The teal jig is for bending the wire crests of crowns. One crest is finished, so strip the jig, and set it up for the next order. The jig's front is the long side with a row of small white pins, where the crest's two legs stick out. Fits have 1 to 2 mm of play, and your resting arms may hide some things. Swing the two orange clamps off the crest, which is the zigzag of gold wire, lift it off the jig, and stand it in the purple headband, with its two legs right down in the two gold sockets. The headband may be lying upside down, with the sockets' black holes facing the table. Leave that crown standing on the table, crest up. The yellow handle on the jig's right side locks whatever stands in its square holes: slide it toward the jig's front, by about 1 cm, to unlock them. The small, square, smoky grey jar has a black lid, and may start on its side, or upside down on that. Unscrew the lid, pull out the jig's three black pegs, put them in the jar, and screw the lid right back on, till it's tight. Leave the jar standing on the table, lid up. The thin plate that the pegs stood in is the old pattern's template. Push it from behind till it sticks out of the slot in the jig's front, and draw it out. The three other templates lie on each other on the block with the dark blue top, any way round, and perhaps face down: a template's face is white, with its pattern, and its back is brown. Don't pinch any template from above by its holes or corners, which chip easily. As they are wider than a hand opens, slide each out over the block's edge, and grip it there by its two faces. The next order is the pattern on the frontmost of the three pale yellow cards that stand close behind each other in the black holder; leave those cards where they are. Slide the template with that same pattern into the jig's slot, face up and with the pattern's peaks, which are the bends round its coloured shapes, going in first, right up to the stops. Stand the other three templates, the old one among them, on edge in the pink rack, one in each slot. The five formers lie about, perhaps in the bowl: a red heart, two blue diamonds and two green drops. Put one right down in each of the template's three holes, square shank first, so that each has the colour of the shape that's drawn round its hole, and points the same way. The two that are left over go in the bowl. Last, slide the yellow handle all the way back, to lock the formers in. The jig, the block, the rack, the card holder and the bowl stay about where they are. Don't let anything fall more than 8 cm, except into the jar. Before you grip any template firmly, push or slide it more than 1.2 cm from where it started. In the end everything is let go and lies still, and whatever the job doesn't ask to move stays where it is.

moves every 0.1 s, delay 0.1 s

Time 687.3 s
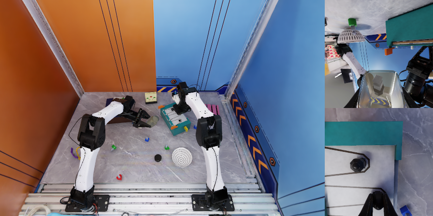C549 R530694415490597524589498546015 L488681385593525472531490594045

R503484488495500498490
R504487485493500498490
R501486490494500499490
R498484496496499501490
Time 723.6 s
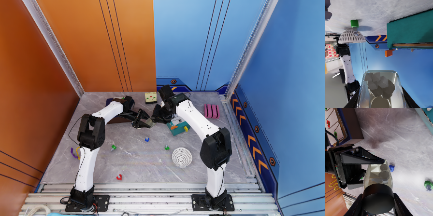C549 R491669382451585519584552484041 L487682385592526472531493595045

R504499503494511502490 L501497501
R504499503495511502490 L501497501
R504499503495511502490 L501497502
R503499502495510502490 L501498502
R502499502495510502490 L501498502
R502499502495510502490 L501498502
R502499502495510502490 L501498502
R502499502495510502490 L501498502
R501499501495509502490 L501498502
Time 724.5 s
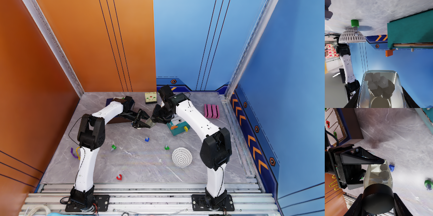C549 R491669382451585519584552483041 L487682385592526472531493595045

R502500502495509502490 L501498502
R502500502496508502490 L501498502
R501500502497507502490 L500499502
R501500502497506502490 L500499502
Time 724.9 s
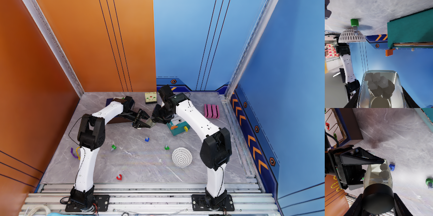C549 R491669382451585519583552479041 L487682385593525472531493595045

R501500502498504501490 L500499502
R501500502499503501490 L500499502
R501500502 L500499502
R501500502 L500499502
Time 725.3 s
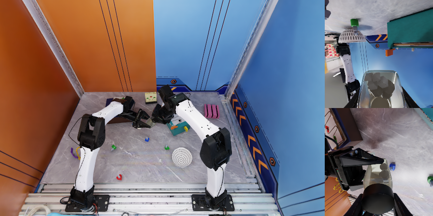C549 R491669382451585519581552474041 L487682385593525472531493595045

hold
hold
hold
hold
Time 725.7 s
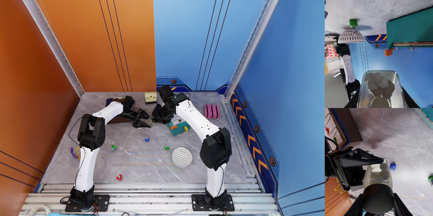C549 R491668382451585519581553473041 L488682386593525472531491595045

hold
R501501500498503501490
R501501500495508502490
R501501500495508502490
R501501500495508502490
R501501500496507502490
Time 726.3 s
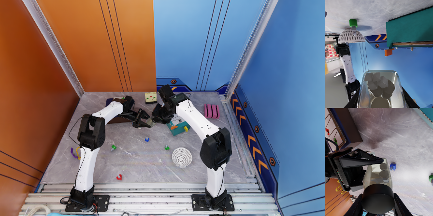C549 R491668382451585519580553470041 L488682386593525472531492595045

R501501500496506502490
R501501500497505501490
R501501500497504501490
R502502499499500499530
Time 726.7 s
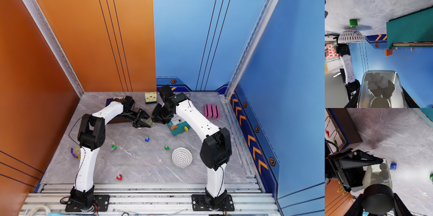C549 R491668382451585519579553468041 L487682385593525472531492595045

R504503498501496497530
R501500499507487495519 L498503499497499503490
R493496498514478493500 L496509493490499507490
R490500498515477492500 L496509493489499507490
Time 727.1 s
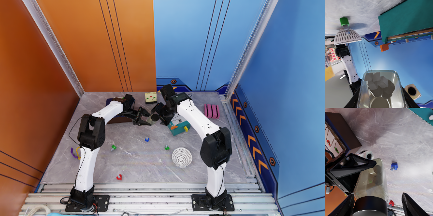C549 R493669384450585519573553457069 L488679387594522473532482593045

R488503499515477492500 L497509494490499507490
R489505500514478492500 L498509496493499506490
R489507499513479492500 L499508498496499505490
R488508498513479492500 L500506498497500503490
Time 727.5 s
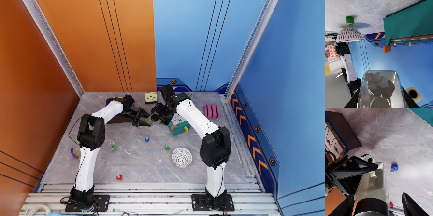C549 R492670385450585520574553458069 L487680386593524472531489594045

R488509497512479492500 L501504498
R488510495512479492500 L501503498
R490504492511480493500 L497506502
R492495491512480494500 L494507505
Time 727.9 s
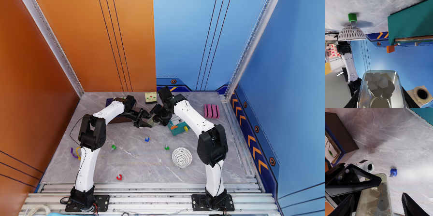C549 R491676386453586519575551458069 L490679384592524469534490594045

R492490491512480495500 L494507505
R493491490512480494500 L494507505
R494491489511480494500 L496507503
R494491489511480494500 L498506502
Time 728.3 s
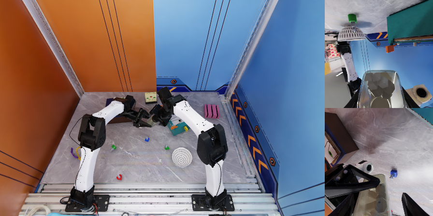C549 R490676387453586520575551459069 L488679385593524471532490594045

R494491489511480494500 L500506500
R495491490511480495500 L500506500
R499491493510482495500 L500506500
R502491496509485496500 L500505499
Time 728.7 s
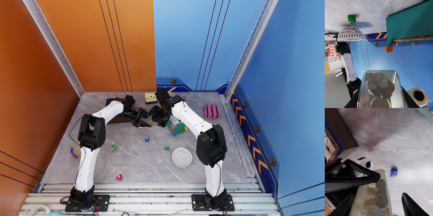C549 R488677384453587519579550465070 L488680385593524471532490594045

R502490498509487497500 L500504499
R501489499508488499500 L500502499
R500489500508490499500
R499490500506492500500
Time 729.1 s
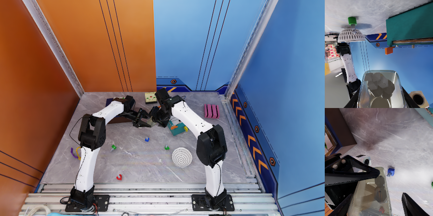C549 R489676384454587518582549471070 L488681385593524471532490594045

R499494501505494500500
R499497501503496500500
hold
R499500501501499500492
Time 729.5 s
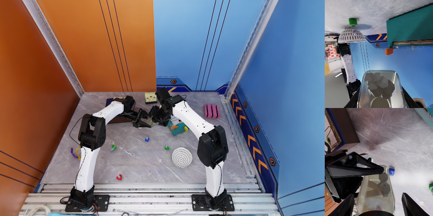C549 R489674384454586519584550478070 L488681385592525471532490594045

R499500501500500501492
R499500501500500501484
R499500501500501501484
R499500501500501501484
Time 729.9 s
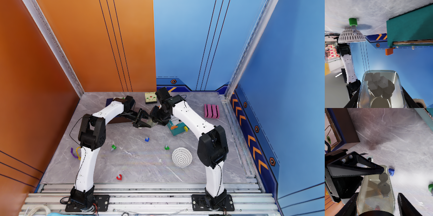C549 R489674384454586519584550478050 L488681385592525471532490594045

R499500501500501501484
R500501500499501500484
R500501500499501500484
R500501500499501500492
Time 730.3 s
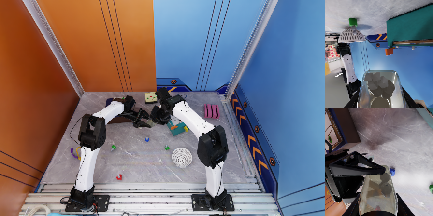C549 R489674384453586520584550479045 L488681385592525471532490594045

R500501500499501500492
R500501500499500500492
hold
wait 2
L500499500500500500518
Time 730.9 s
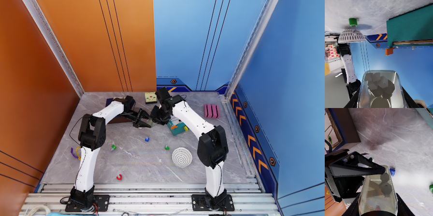C549 R489674384453586520584550479045 L488681385592525471532490594045

L500499500500500500518
L500499500500500500512
hold
R500502500
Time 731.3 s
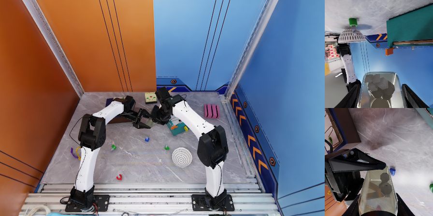C549 R489674384453586520583550478045 L488681385592525471532490594061

R499502500
R499502500 L499499495499501500500
R499503500 L497499490498502501500
R504505500499503498490 L490498492
